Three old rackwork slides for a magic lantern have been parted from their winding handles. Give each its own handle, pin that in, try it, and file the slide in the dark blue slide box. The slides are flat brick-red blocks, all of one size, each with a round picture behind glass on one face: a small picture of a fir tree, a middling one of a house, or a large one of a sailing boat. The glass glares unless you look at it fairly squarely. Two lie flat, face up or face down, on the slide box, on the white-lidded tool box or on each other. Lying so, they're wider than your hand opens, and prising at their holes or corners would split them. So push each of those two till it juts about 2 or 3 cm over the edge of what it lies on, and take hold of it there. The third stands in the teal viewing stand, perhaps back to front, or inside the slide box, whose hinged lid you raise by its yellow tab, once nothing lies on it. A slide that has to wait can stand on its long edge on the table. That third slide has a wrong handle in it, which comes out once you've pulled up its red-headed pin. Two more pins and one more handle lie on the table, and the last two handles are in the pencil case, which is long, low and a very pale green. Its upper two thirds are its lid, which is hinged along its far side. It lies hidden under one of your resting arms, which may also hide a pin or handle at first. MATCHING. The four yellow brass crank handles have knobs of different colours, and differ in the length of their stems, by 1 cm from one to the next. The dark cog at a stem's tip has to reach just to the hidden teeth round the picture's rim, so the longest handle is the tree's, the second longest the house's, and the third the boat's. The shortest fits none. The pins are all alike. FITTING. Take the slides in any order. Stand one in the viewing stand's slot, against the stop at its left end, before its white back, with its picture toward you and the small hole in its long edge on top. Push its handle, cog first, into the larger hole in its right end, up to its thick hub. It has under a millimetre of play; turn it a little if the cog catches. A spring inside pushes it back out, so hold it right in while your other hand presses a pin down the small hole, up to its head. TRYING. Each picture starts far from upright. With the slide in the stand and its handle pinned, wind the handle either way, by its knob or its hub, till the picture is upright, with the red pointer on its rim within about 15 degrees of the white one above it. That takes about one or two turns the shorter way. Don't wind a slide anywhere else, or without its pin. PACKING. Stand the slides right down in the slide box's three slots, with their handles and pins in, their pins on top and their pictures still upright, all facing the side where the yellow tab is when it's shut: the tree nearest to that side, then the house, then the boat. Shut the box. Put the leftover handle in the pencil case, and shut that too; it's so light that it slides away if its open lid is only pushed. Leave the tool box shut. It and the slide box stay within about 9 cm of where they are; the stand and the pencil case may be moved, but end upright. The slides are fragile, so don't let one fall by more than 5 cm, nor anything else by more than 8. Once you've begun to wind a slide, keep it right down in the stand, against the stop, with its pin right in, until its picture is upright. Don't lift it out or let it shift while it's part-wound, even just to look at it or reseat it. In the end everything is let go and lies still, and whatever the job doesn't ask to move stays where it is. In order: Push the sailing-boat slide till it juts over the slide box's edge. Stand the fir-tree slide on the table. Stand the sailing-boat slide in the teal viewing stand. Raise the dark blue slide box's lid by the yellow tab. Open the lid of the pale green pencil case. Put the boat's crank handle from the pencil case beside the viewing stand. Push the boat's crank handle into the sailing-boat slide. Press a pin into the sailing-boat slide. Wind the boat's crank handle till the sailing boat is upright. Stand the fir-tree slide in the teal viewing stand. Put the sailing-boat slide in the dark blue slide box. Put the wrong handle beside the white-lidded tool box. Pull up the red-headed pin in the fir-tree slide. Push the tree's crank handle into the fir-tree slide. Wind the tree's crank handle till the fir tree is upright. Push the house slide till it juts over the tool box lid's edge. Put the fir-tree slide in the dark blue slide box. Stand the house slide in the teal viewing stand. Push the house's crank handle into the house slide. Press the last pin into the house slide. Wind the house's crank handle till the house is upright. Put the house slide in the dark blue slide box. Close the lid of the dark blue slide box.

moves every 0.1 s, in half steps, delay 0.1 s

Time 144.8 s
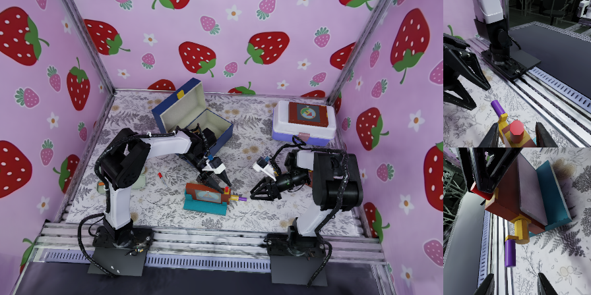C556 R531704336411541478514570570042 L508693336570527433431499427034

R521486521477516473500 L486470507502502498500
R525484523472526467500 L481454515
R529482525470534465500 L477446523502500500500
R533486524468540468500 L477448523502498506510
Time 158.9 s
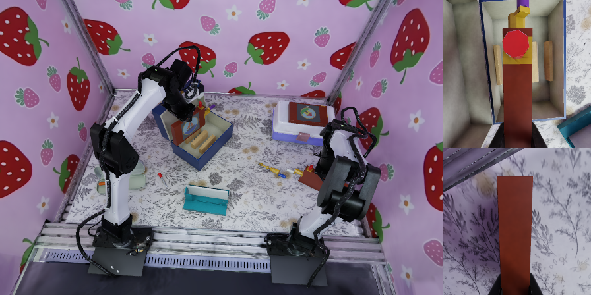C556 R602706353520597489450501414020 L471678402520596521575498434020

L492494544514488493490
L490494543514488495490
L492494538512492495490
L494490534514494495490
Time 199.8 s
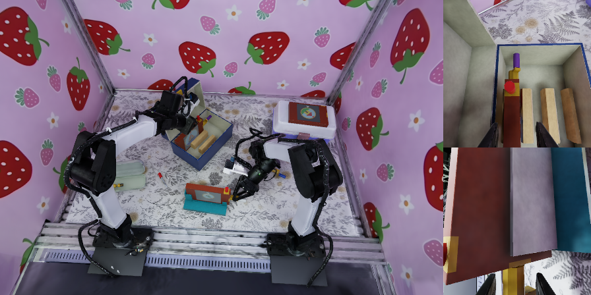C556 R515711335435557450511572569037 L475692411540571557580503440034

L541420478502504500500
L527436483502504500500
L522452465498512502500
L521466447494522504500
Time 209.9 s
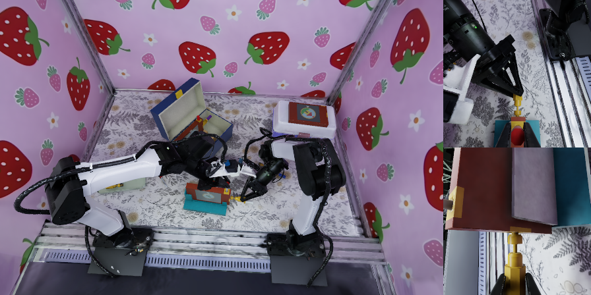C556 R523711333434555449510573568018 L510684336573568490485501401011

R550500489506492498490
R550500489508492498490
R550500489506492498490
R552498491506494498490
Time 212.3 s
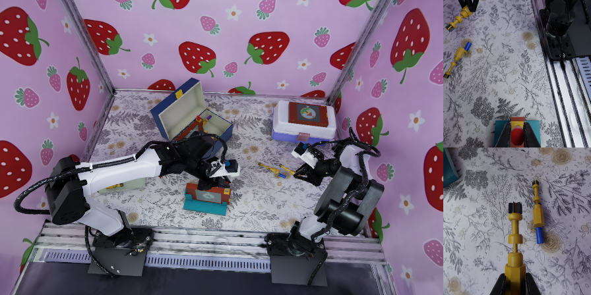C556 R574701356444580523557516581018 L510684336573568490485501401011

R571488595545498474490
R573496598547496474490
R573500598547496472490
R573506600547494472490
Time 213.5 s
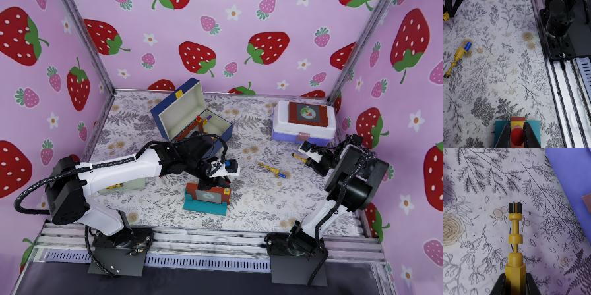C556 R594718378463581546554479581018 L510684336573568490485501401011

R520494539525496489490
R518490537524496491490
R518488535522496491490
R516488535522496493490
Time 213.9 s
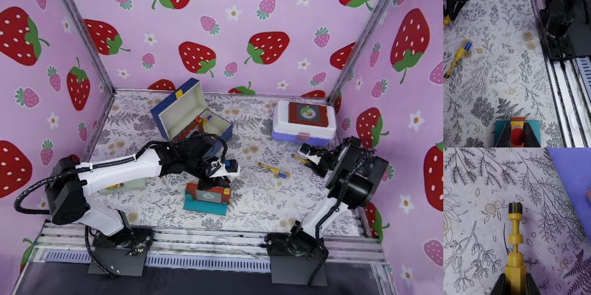C556 R595722380465581548553475581018 L510684336573568490485501401011

R516490533522496493490
R514486531520496493490
R514480529520496493490
R514474529520498493490
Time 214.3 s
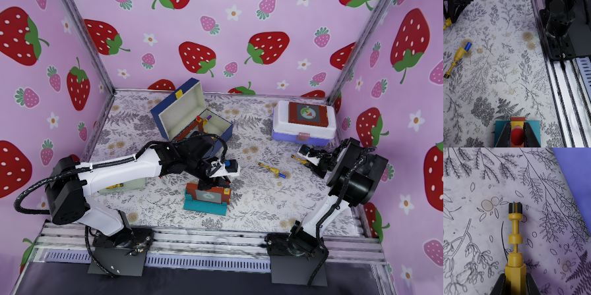C556 R595724380466580549552473581018 L510684336573568490485501401011

R511472527518498495490
R511472527518498495490
R511470527518498495490
R509472526516498497490
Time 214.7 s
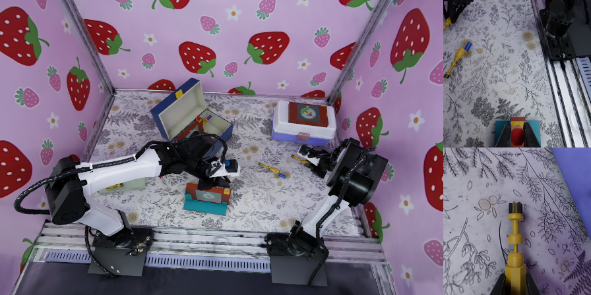C556 R596724381467580550552471580018 L510684336573568490485501401011

R507474522514498497490
R505476518512498499490
R503478514510498499490
R501480510508498500490
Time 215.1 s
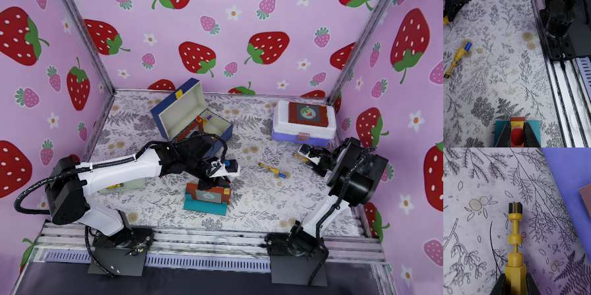C556 R597723383468578553551467579018 L510684336573568490485501401011

R500486506
R500492504
hold
hold
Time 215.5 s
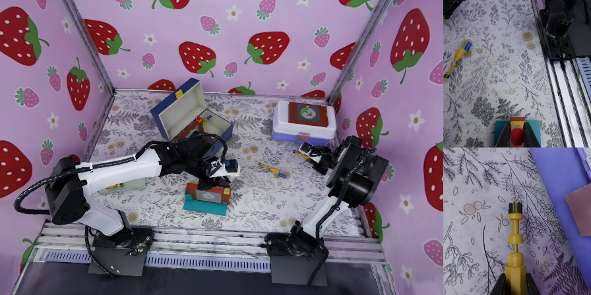C556 R597721384468577555551465579018 L510684336573568490485501401011

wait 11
R500508500500500498490 L498496500
R502512500502502496490 L498490498
R502518498 L498484498
R498524494 L498478500
R498524492 L498472498
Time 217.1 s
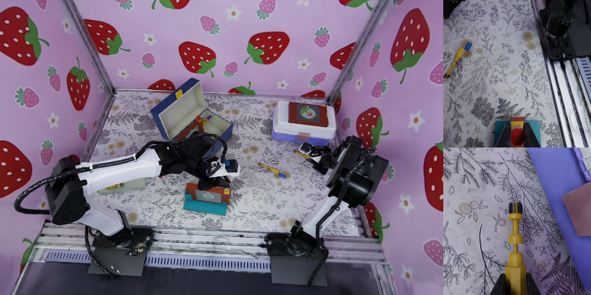C556 R597721385468576557550463578018 L510684336573568490485501401011

R498520494 L498468498
R500516496 L496468498
R498518494 L496468498
R498518492 L494462496498502502490
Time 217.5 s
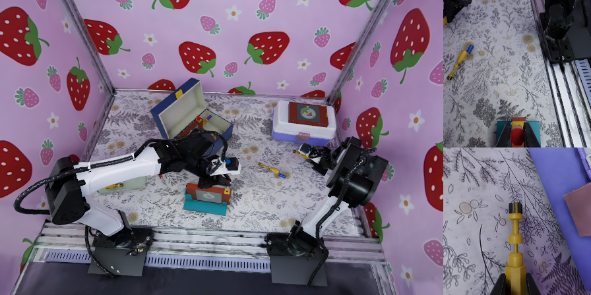C556 R597721385469576558550461578018 L510680337573567490486501401011

R498518492 L490460493496502504490
R498516492 L483448483496502504490
R500514496 L478440469496504504490
R500512496 L465466450496508504490
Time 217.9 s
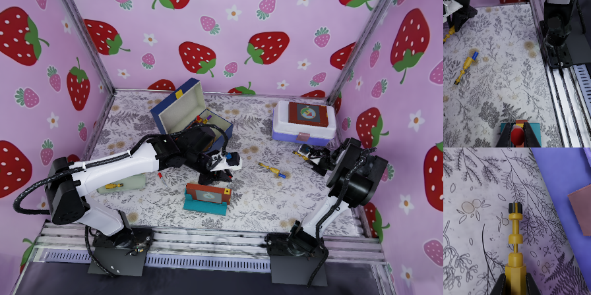C556 R597722384469576557550462578018 L511674337574567491485502401011

R500508498 L459488438498510504490
R500504498 L455512438496510506490
L457530446494508508490
L464532458495506510490
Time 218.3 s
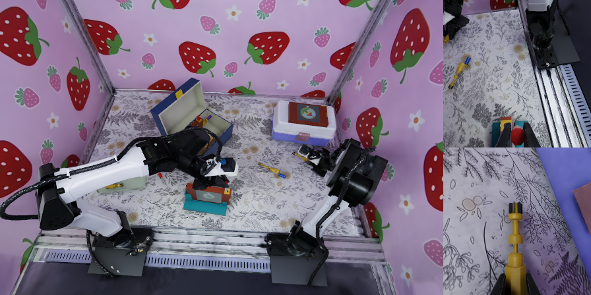C556 R597724384470577557550462578018 L507670329574566487480503402011

L468524466496506506490
L473514471498504504490
L475512475
L479510475498504502490
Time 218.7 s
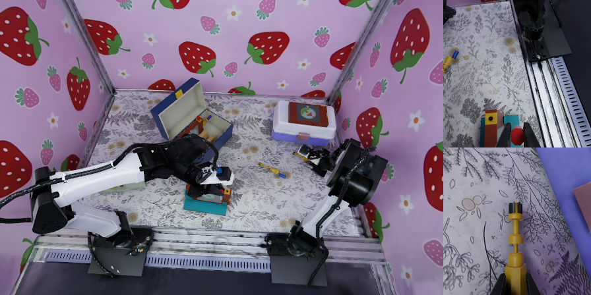C556 R597724384470577557551463578018 L504674325573567485478502403011

L481512479
L481512481498504502490
L483508481
L487504485
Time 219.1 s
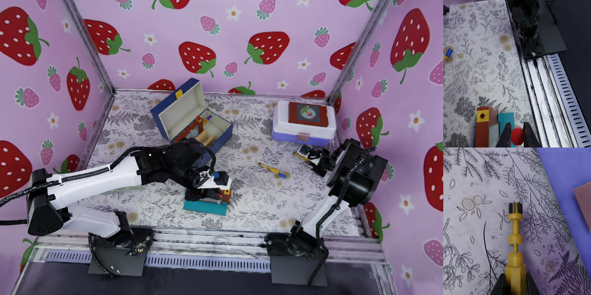C556 R597724384470577557551463578018 L502676322572567483476501403011

L489502489
L492502492
L490502493
L490502493
L490502493
L492502492
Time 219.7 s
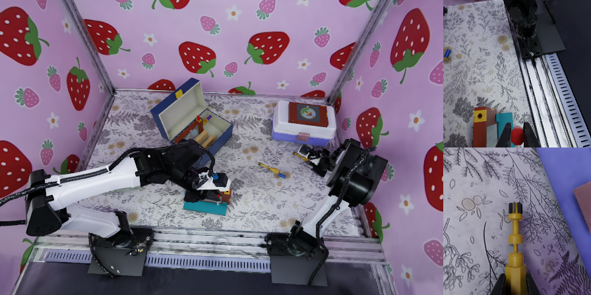C556 R597724384470577557551463578018 L502676321572567483476502403011

L492504494
L494506494
L496506496
L496504496
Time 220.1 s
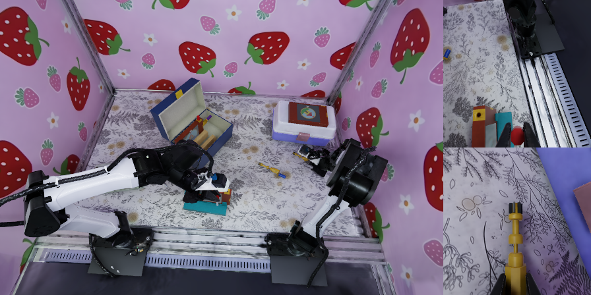C556 R597724384470577557551463578018 L501676321572567483475502403011

L498502498
hold
R500500500502500500517
R500500500502500500517
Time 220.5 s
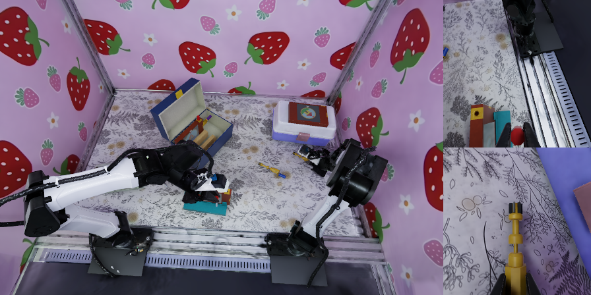C556 R597724384470577557551463578019 L501676320571568482475501403011

R500500500502500500515
hold
hold
hold
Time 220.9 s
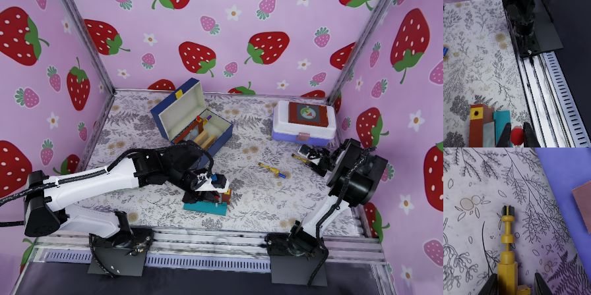C556 R598724384470576557551462577034 L501676320571568482475501403011

R496482492498500502500
R495460488496500502500
R499436488498500502500
R510410495504500498500
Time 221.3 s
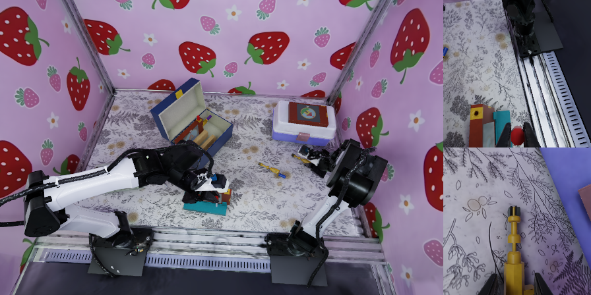C556 R596723382469577555551465578034 L501676320571568482475501403011

R508396498500502498505
R497394490492506502505
R487410485486506505500
R465424476476506507500
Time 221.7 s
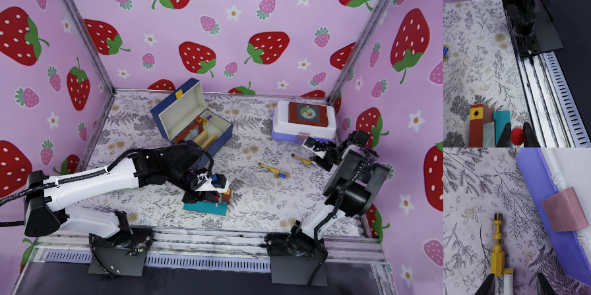C556 R598709383470577557552463577038 L501676320571568482475501403011

R442438471468506508500
R426440468462504508500
R420454466462502504500
R418472464462502502500
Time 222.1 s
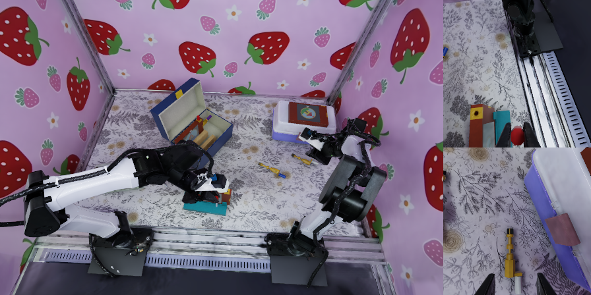C556 R589699382467581548553475581038 L501676320571568482475501403011

R414488460462500500500
R444492469472502497500
R453500476478500495500
R453510480482498491500
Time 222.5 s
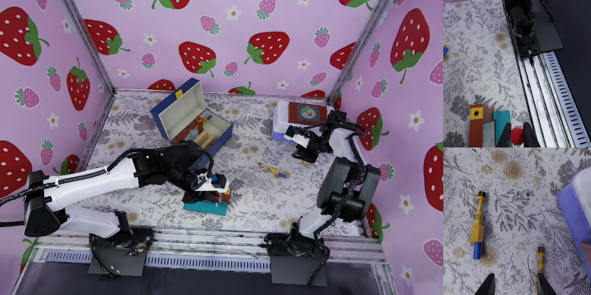C556 R576699378463587532550490586038 L501676320571568482475501403011

R439522481480494491500
R453520482484496493500
R465538482484498493500
R473550483486498491500
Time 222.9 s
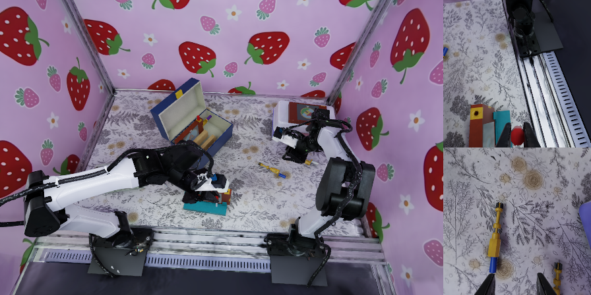C556 R566701376464590524546495589038 L501676320571568482475501403011

R471556487486498491500
R472550491490496491500
R486542499494500492500
R496536500496500492500
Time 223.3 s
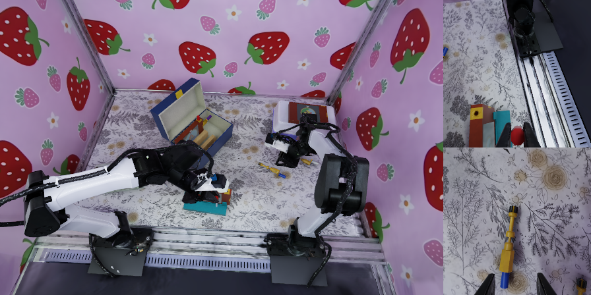C556 R561709374465592517544500590038 L501676320571568482475500403011

R500532500498502492500
R500526500498500494500
R500524500498500494500
R500522500498500494500
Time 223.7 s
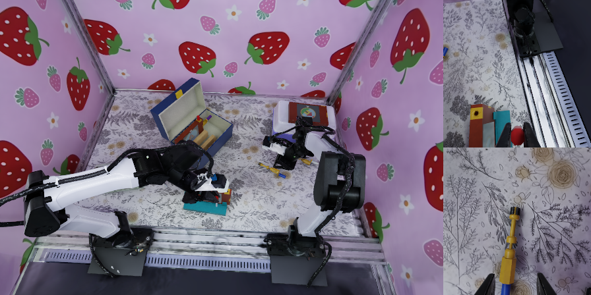C556 R560713374466593516544501590038 L501676320571568482475500403011

R500524498498498494500
R498522496496498494500
R500516496496500494500
R502512496498500494500
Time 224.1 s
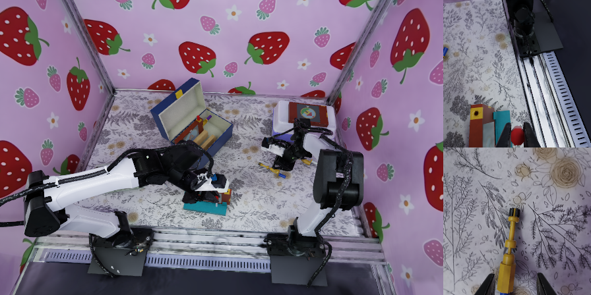C556 R559716374466593515544501590038 L501676320571568482475500403011

R504508496
R504506496
R504504496
R504504496
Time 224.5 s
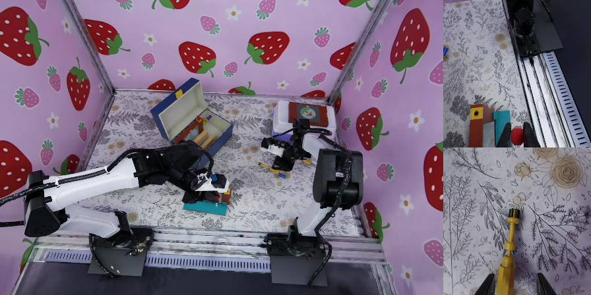C556 R559717375466593516544501590038 L501676320571568482475500403011

R504502494
R502502496
R502502496
R500500496
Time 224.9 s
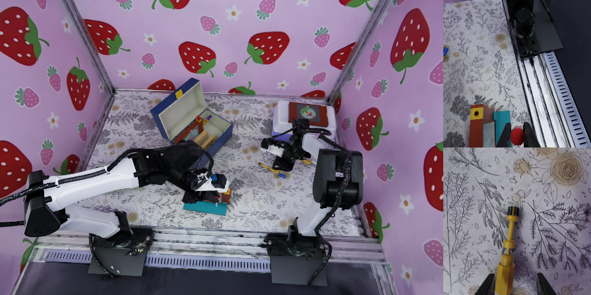C556 R559717374468594516544500590038 L501676320571568482475501403011

R500500496
hold
hold
hold
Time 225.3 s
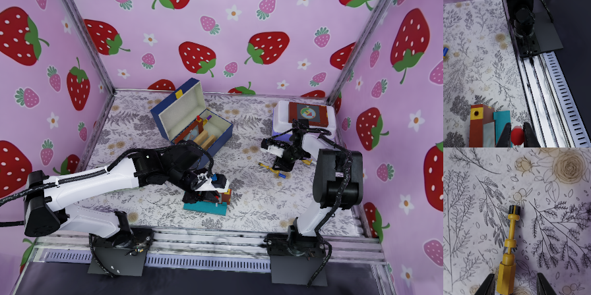C556 R560717374468594515544501590038 L501676320571568482475501403011

hold
hold
R502498496496510492500
R504498494491522486500
R500494492491522484500
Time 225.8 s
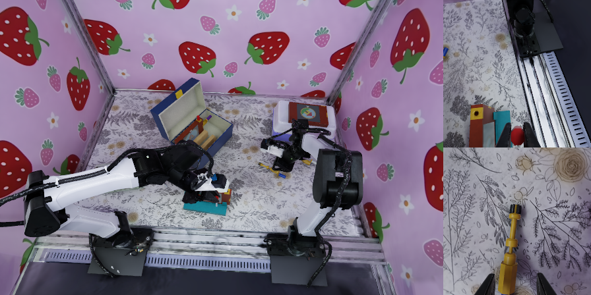C556 R559718373470594514546502589038 L501676320571568482475501403011

R498488496493520486500
R496484498497516488500
R498480504501512490500
R501478510504508494500
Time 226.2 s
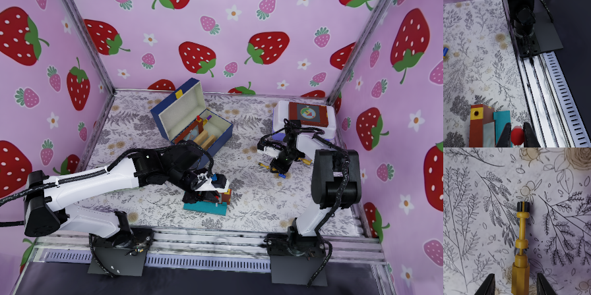C556 R558719371477597509552504585038 L501676320571568482475501403011

R505478514508506496500
R505478516508504498500
R505478516508502498500
R503478516510502499500
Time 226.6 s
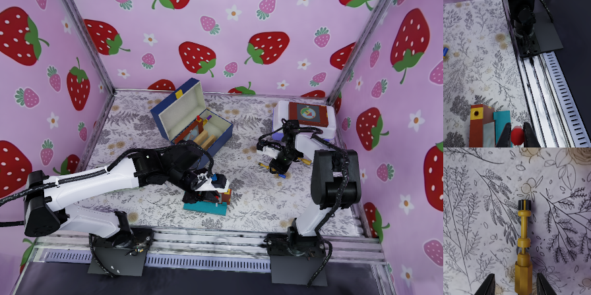C556 R558719370479597508554504584038 L501676320571568482475501403011

R503480514508502500500
R501488510506500500500
R500494506
hold
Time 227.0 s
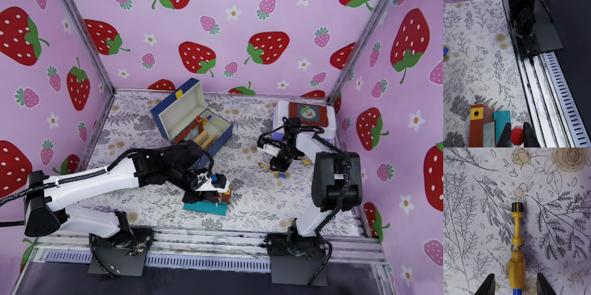C556 R558716372480597512555501584038 L501676320571568482475501403011

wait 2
R500510504
R498518506502500500500
R498526506
R498536502
R498544496
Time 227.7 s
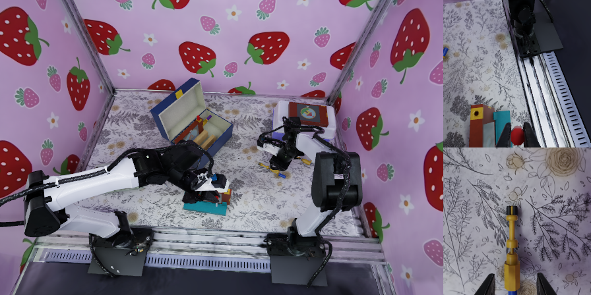C556 R558716374480597515555499584038 L501676320571568482475501403011

R498546492
R498542494
R498540492
R497540490
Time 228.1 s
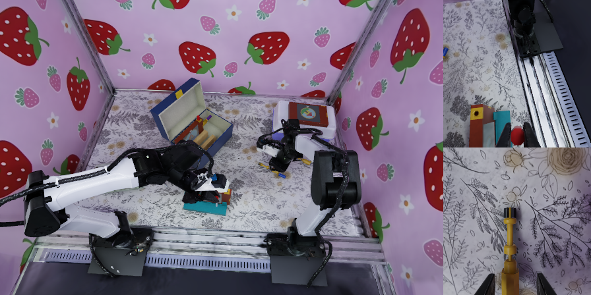C556 R558719374480597515555498584038 L501676320571568482475501403011

R497542486492500500500
R497538488492500500500
R497532488492500500500
R497526488494500500500
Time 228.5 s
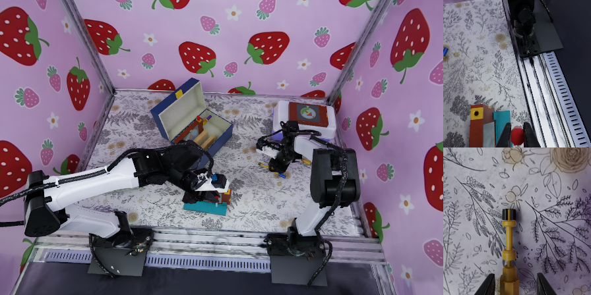C556 R558722374480597515555498584038 L501676320571568482475501403011

R497524486494500500500
R497524486494500500500
R497524486492500500500
R497520488494500500500
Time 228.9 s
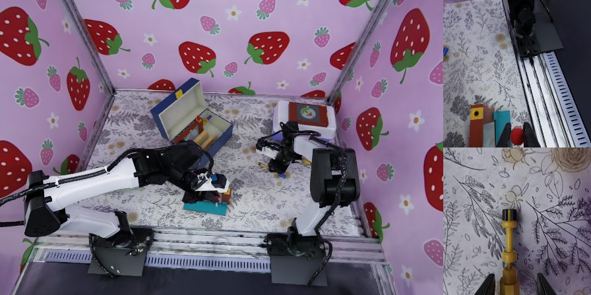C556 R558723374480597514555499584038 L501676320571568482475501403011

R498514494
R498506496
R500502500
R500500500500500500462
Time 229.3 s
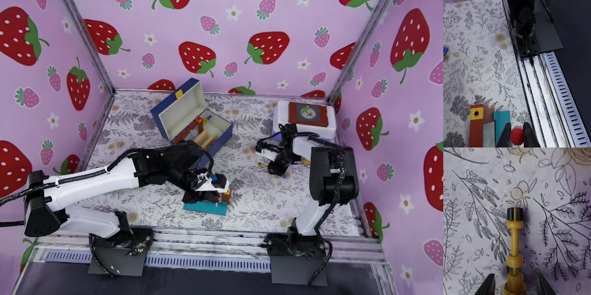C556 R558725373480597513555500584038 L501676320571568482475501403011

R500500498498500500462
R500500498498500500484
R500500498500500500484
R500500498498500500484
R500482494
R499464488494500500490
R500432492498502502490
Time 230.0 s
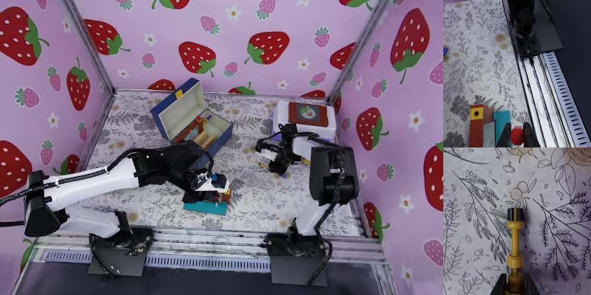C556 R558725372480597512555501584018 L501676320571568482475501403011

R498400500504502502490
R491372482512502505490
R484360457512502509490
R476388425509500512490
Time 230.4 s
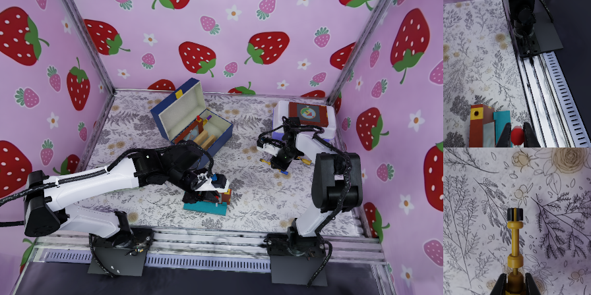C556 R557713371480597513555500583018 L501676320571568482475501403011

R470418413505498512490
R465444410503496514490
R474470429499498510490
R470484431499494512490
